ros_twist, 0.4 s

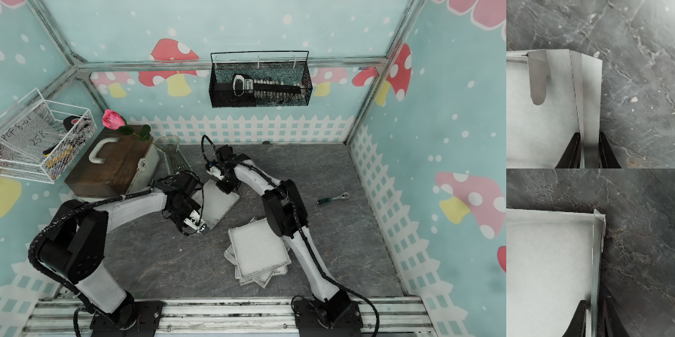R 457 42 22, 20 33 -92, 84 -54 -1, 16. L 307 156 24, 12 -11 -99, -76 63 -16, 14. Camera -53 -79 796, 62 0 -78, 0 -100 0

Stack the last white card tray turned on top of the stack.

right_twist: {linear: {x: 0.000, y: -0.001, z: 0.001}, angular: {x: 0.01, y: 0.00, z: -0.01}}
right_gripper: {position: 0.002}
left_twist: {linear: {x: 0.000, y: 0.000, z: 0.000}, angular: {x: 0.00, y: 0.01, z: 0.00}}
left_gripper: {position: 0.010}
